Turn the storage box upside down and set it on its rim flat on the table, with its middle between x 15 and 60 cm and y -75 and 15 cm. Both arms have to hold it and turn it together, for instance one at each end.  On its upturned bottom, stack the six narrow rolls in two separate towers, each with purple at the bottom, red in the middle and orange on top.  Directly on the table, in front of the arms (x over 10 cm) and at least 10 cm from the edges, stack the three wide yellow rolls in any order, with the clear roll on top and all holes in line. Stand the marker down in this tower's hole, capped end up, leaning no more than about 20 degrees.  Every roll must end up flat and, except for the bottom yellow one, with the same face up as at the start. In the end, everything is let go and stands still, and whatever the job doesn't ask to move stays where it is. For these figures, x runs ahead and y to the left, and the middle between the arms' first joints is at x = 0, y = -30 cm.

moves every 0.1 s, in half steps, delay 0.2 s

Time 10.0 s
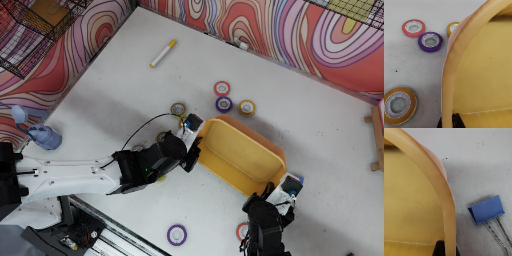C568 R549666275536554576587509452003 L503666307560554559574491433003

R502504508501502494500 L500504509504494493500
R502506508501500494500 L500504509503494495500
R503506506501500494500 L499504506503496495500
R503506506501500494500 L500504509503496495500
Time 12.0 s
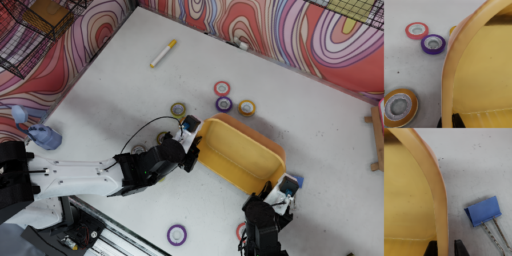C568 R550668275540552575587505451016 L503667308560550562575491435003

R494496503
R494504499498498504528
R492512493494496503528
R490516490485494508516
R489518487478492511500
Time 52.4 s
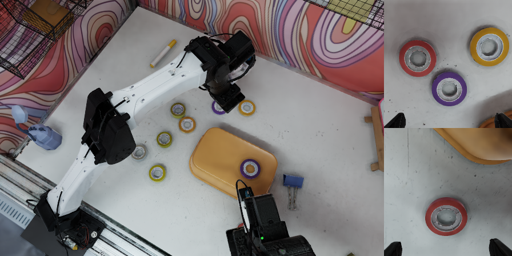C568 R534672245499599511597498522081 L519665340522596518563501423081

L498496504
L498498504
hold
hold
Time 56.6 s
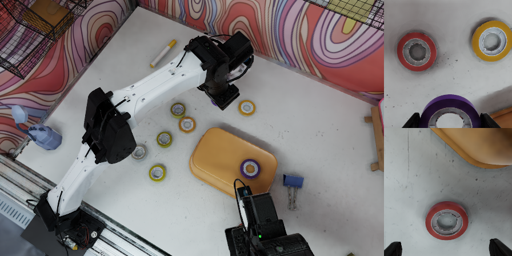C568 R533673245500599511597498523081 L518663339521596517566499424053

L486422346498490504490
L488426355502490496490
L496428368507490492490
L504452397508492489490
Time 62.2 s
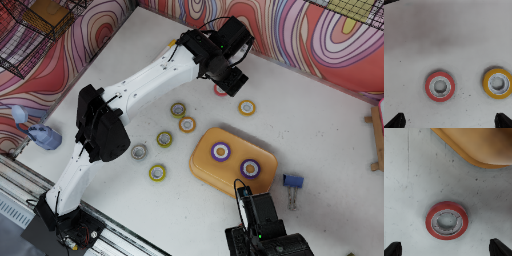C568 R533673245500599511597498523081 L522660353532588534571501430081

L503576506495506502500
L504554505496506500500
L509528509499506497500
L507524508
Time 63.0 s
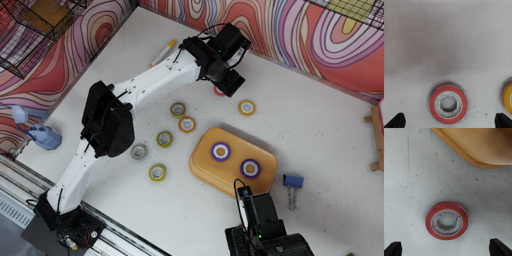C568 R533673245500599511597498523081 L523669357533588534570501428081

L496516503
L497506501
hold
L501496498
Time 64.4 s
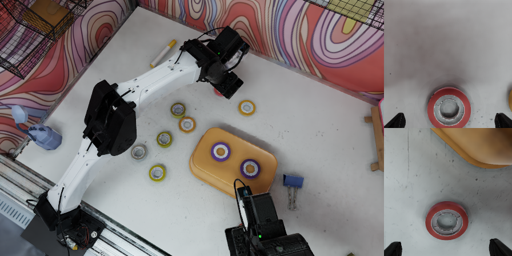C568 R533673245500599511597498523081 L523674358533589531569500427081

L496528500501498498500
L505502507503498495500
L507496508506498494500
L507496508503498495500
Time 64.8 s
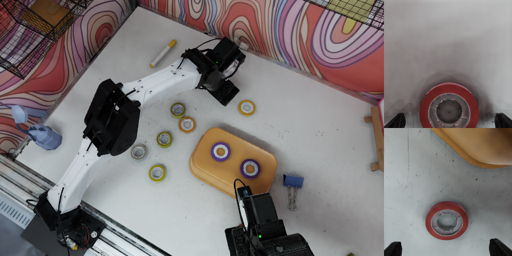C568 R533673245500599511597498523081 L521682356530591529569500427081

L503502506
L502502505
L502508505
L501512503
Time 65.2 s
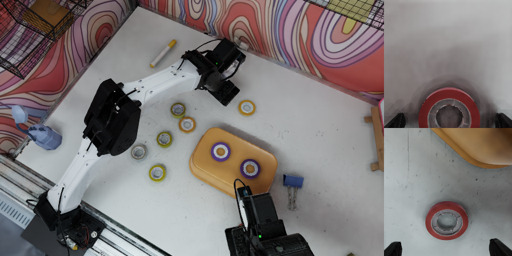C568 R533673245500599511597498523081 L521683356532590530569500427081

L499514502
L497516501
L495518497
L493520496
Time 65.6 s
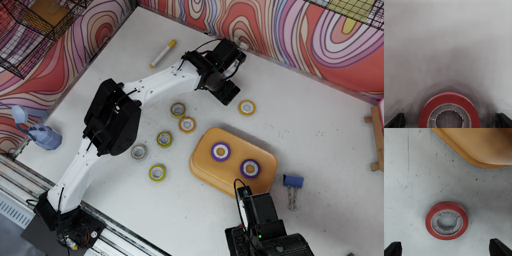C568 R533673245500599511597498523081 L522683357533589531569500427081

L491522495
L489522494495498504500
L489524492494498506500
L489524492494498506460
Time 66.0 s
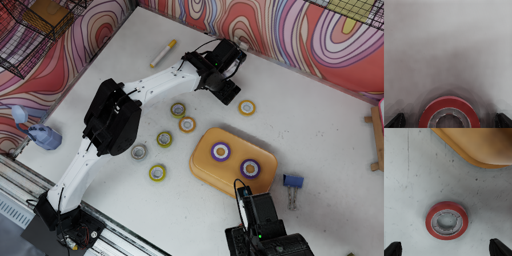C568 R533673245500599511597498523081 L523683358535588532569500427081

L489524492494498506460
L487526491494498506462
L485526490493498508473
L483522489493498508493
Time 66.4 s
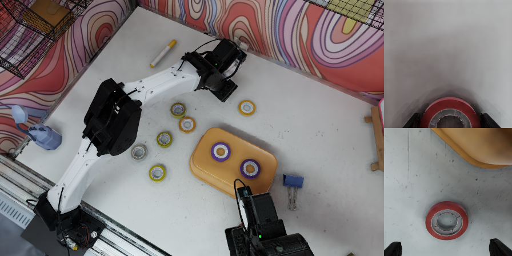C568 R533673245500599511597498523081 L523683358535588532569500427053

L483518486491498509493
L481510485491498509493
L478500481490498510490
L475480479489498512490
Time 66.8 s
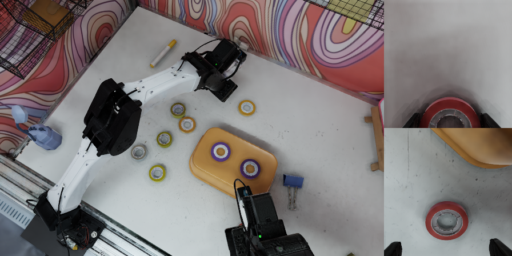C568 R533673245500599511597498523081 L523683358535588532569500427053

L472462476488498514490
L478428481490498510490
L490396493496498503490
L504354502505498496490
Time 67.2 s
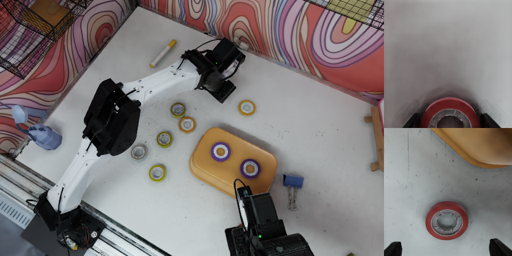C568 R533673245500599511597498523081 L520682355530591528569500427053

L507338504507498492490
L504342480507496492490
L498366453505494496490
L479430400493494508490
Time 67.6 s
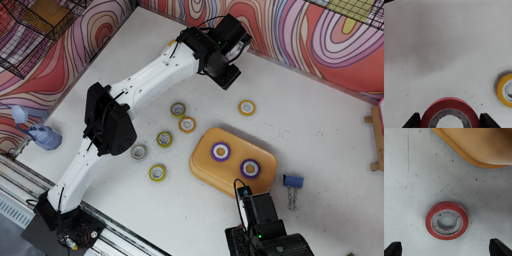C568 R533673245500599511597498523081 L522660357535588532569500428053

L477438367493496510490
L481428346498498504490
L492414355507498495490
L495426367509494491490
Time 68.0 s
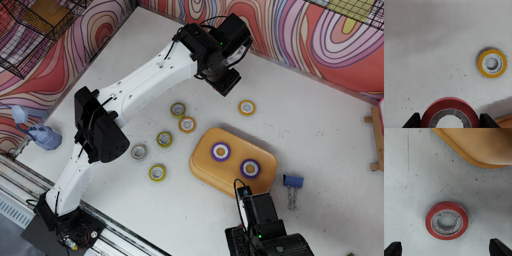C568 R533673245500599511597498523081 L518654342527593526570500429053

L494442376508492493490
L500450379507494490490
L504450379508496489490
L512460399509498487490
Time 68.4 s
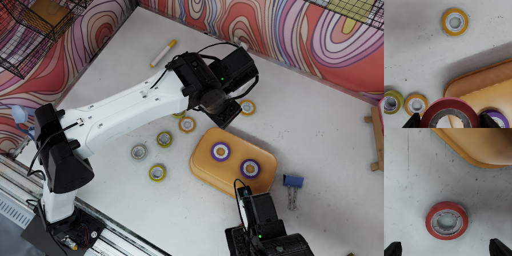C568 R533673245500599511597498523081 L516648317525594524569500427053

L518472421511498483490
L505508457508496489490
L493538480505494496490
L496520498506494494490
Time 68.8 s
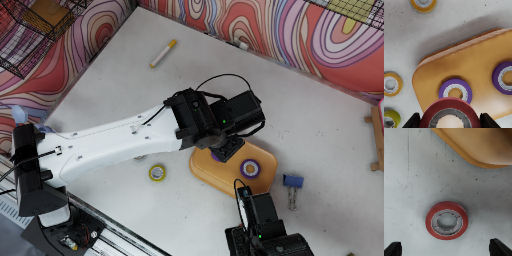C568 R533673245500599511597498523081 L516649299526594524566500425053

L509490505507494490490
L518466510510496485490
L515462510509496487490
L511464508508498489490
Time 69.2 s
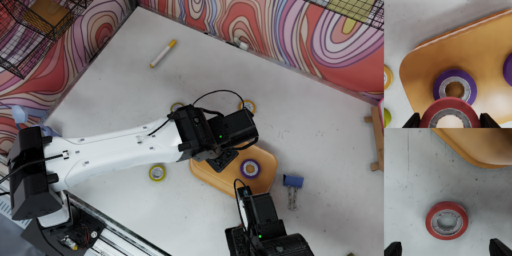C568 R533673245500599511597498523081 L513657296523595523567501426053

L510466507507498490490
L509468505507498490490
L507474504506498494490
L506482501
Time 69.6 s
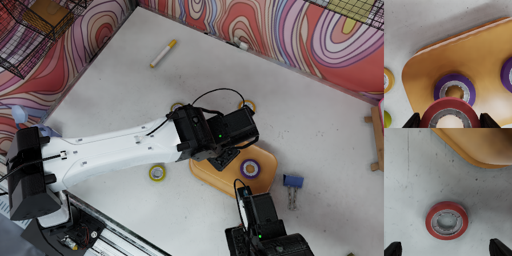C568 R533673245500599511597498523082 L514655297525594525568501427053

L505492498
L503498499
hold
hold
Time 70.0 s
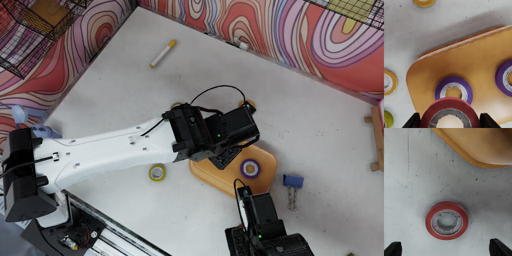C568 R533673245500599511597498523082 L515652298527592527569501427053

hold
L498504499
L498504499
L498506499
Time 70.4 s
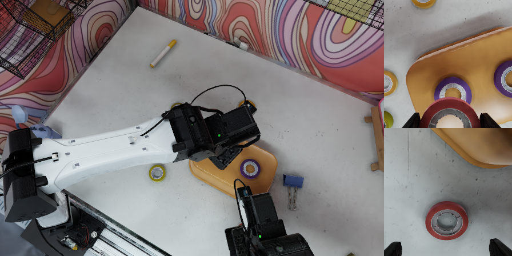C568 R533673245500599511597498523081 L516652298528592527569501427053

L498506499
L498506499
L498506499
L512522502501502494490
L527538508505502487490
L525554509505502487490
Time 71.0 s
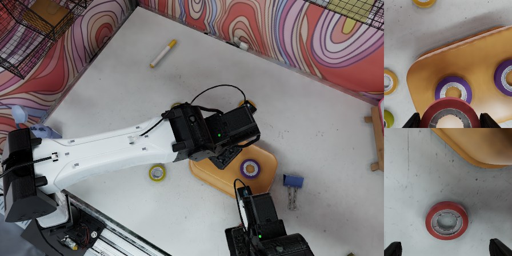C568 R533673245500599511597498523081 L515651298528592527569501427053

L519556506504500489490
L516546504504500489490
L514540503503500490490
L510530503502502492490
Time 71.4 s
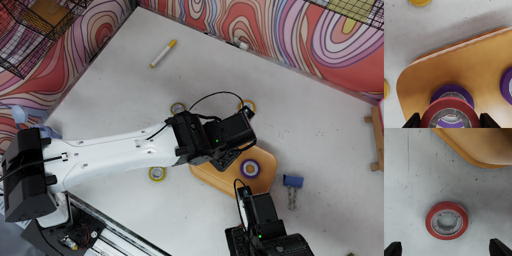C568 R533673245500599511597498523082 L517659298530591528569500427053

L510522503504502493490
L506518501
L502518501
L502514501
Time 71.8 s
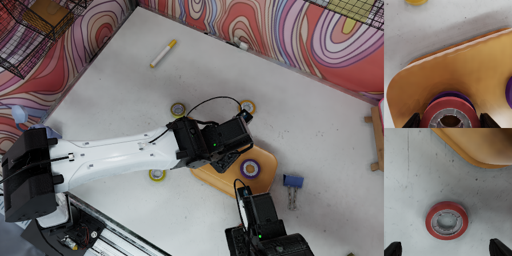C568 R533673245500599511597498523082 L517663298533590529569498427053

L502512501
L502508501501500498515
L500510500500500500515
L496512498499500502511
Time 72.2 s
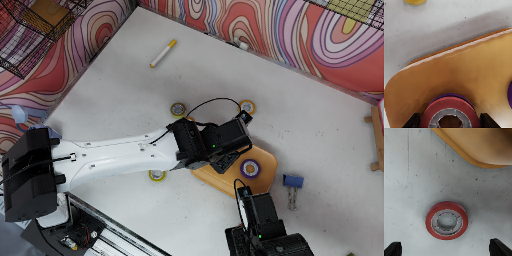C568 R533673245500599511597498523082 L518664299534589529569498427054

L492514498
L489504496499502506500
L487494495499502506500
L485470494499502506500
